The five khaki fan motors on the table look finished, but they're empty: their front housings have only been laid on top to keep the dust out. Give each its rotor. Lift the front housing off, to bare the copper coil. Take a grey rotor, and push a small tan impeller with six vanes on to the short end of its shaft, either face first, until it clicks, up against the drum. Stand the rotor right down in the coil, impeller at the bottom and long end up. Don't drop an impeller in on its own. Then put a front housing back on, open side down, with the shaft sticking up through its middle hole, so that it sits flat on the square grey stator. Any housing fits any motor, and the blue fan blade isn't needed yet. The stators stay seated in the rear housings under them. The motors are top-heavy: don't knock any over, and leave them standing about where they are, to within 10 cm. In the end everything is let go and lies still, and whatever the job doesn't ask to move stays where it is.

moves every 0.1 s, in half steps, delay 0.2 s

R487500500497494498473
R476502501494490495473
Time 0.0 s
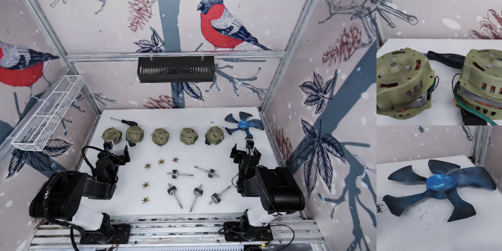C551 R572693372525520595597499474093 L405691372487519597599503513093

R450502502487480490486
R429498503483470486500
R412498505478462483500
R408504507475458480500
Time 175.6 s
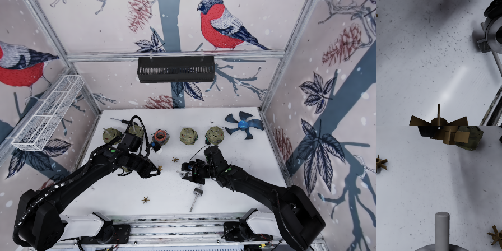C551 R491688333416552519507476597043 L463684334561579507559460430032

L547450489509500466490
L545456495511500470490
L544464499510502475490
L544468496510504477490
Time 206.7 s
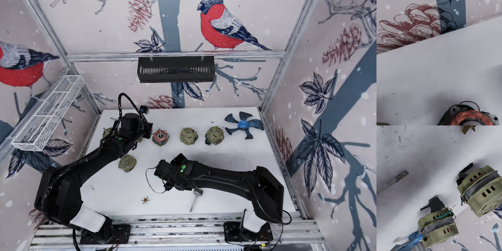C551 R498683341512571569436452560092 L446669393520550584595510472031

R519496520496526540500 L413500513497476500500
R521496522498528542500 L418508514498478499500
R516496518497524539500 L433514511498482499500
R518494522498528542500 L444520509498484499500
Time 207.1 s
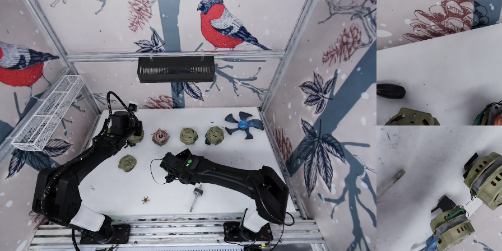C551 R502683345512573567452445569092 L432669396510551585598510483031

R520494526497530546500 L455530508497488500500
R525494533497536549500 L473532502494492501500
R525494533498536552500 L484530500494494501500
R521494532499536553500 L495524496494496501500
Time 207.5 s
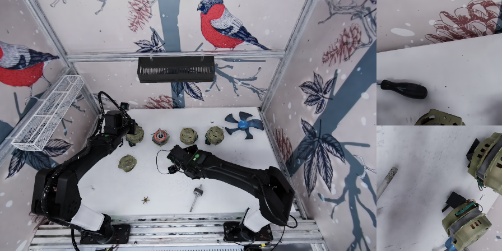C551 R507683350511576564472440575092 L423669398503549587599510491031

R521494532499536553500 L495522496494498501500
R518492532501536554500 L497522495493498499500
R517490534501536554500 L497524495493498499500
R517490534502536555500 L497522495493498499500
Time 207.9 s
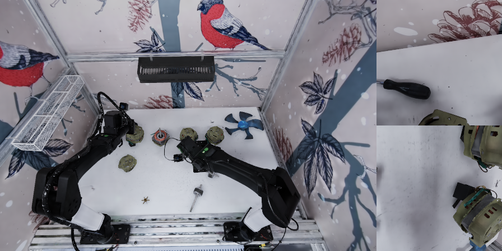C551 R513684356509579561499439579092 L422669399502549587599510492031

R517488536502536555500 L497518495494498501500
R517486536502536555500 L497510498
R514486537502536555500 L497504498
R514484537502536555500 L497504498
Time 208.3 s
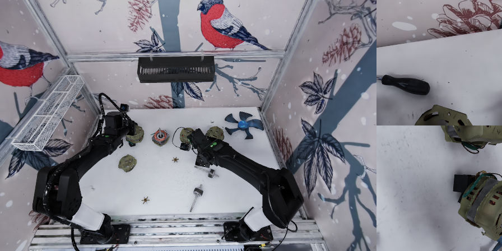C551 R519684362505581559527442577092 L422672398502551586599510491031

R513484538505536555500 L497502498
R512482540505536555500 L498502499
R511482541505536555500
R512484543505536555500
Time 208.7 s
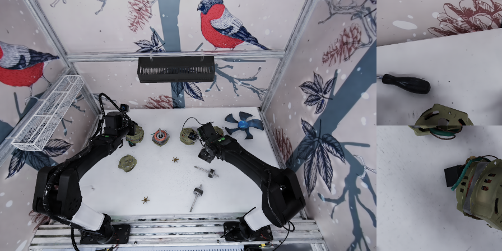C551 R525685367501582557554451569092 L422672398502551586599510492031

R512484546505536555500
R511484547506536553500
R509484550505534552500
R508482552506534553500
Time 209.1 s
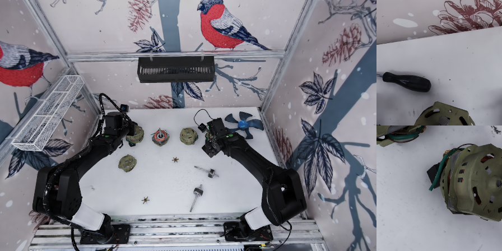C551 R531684372497582557575465555092 L422672398501552585599510492031

R511478554506536553500
R509474553508534552500
R506474551508530547500
R501474544511524541500
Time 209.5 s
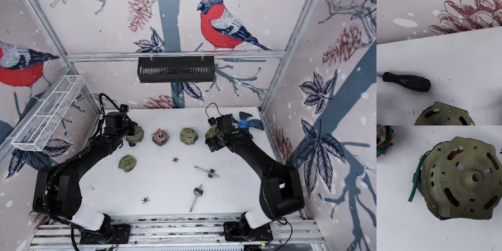C551 R537685378492582557590482539092 L422673398501552585599510492031

R497476539510520536500
R497474536511516531500
R497474536510514529500
R498474534510514526500
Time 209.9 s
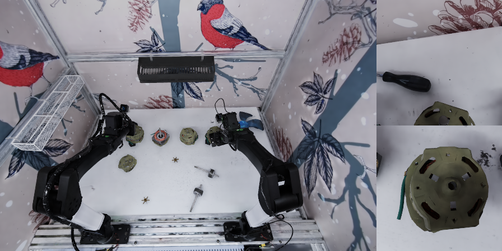C551 R540685382488581558597496525092 L422673398501552585599510492031

R495474532511508521500
R495474529511508521500
R498474529511508521500
R496474528511506519500
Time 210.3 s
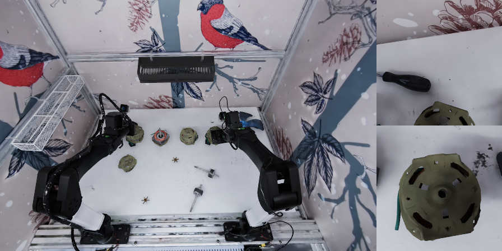C551 R541685384487580558598503518092 L422673398501552585599510492031

R493474525512502514500
R490474523511500511500
R488474521511500509500
R491476521511500509500
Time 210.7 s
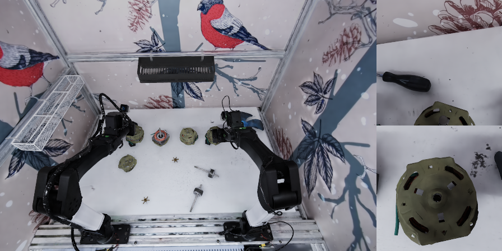C551 R542685385485580559599507515092 L422673398501552585599510492031

R491476521511498509500
R492482517509498507500
R496486512506498505500
R498492506
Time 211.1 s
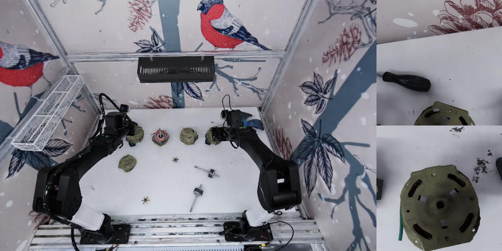C551 R541684386484578561598509515092 L422673398501552585599510492031

R500496503
hold
hold
hold
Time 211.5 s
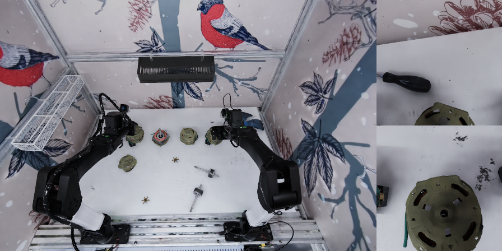C551 R540682388482576562598511516092 L422672398501552586599510492031

R498512519503500500500
R495522539
R494520536
R494522536504500498500
R494516531507500498500
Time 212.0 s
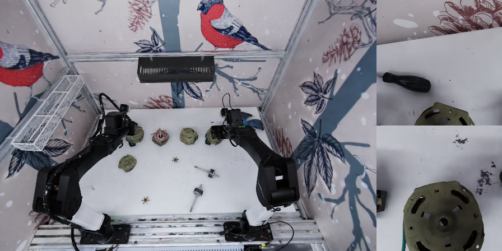C551 R540685391482576562598511516092 L422672398501552586599510492031

R494516533508500499500
R495514529507500498500
R495514522
R495512516
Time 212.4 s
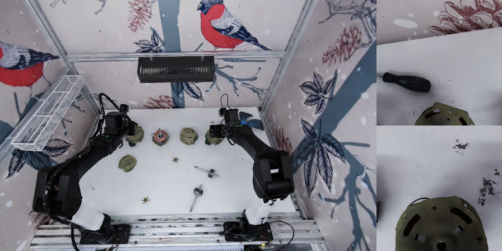C551 R539689395482575563598511516092 L422672398501552586599510492031

R496512512
R497514508
R498518503
R497522500
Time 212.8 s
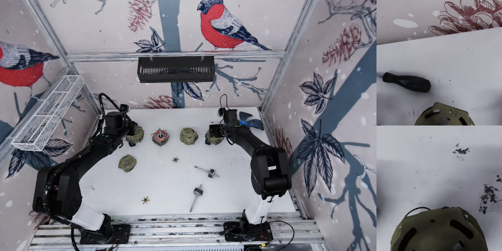C551 R539690398481574565598511516092 L422672398501552586599510492031

R497524498
R498524493
R499524489
R497522488
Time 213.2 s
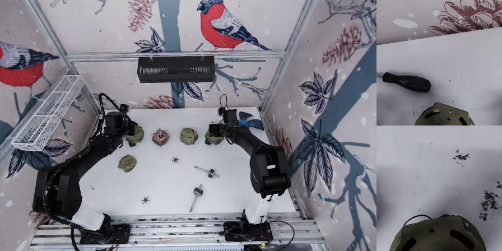C551 R539691400481573566598511516092 L422672398501552586599510492031

R498524486
R497522488
R499518489
R498510493
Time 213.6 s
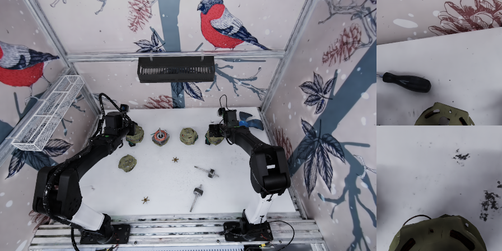C551 R539692399481573566598511516092 L422672398501552586599510492031

R500506497
R501504498
hold
hold
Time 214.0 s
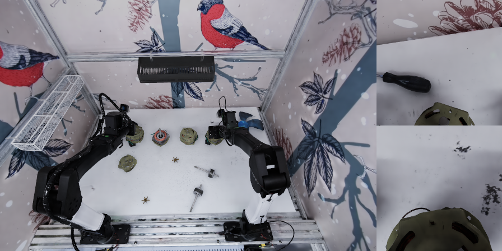C551 R538693398482574565598510516092 L422672398501552586599510492031

R498506499
R498512499
R497516500
R497518500
R498514503
R498512503
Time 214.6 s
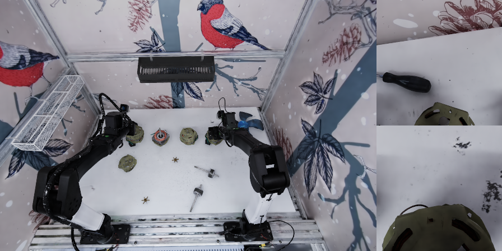C551 R538696398482574564598510516092 L422672398501552586599510492031

R496510505
R498506503
R498502503
R499498504
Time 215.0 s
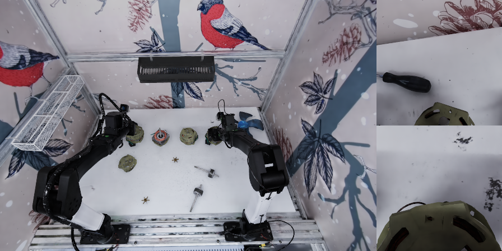C551 R538698398482575564598510516092 L422672398501552586599510492031

R499496504
hold
hold
hold
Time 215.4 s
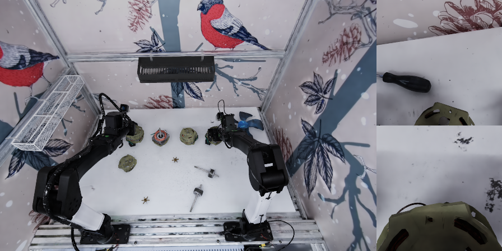C551 R538698398482574565598510516092 L422672398501552586599510492031

R499498502500500500477
R499498502500500500477
R499498502502500501488
R499498502502500501490
R499498502500500500490
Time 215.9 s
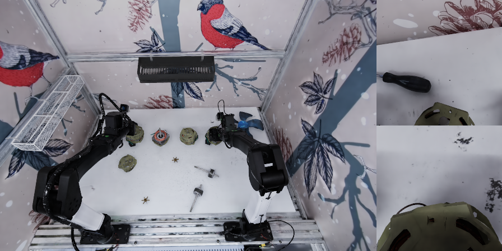C551 R538698398482574565598510516080 L422672398501552586599510492031

R500498500500500500490
R500494500
R502490501
R504482501
R504472501
R507460501
R512450501
R512434501
R513422500
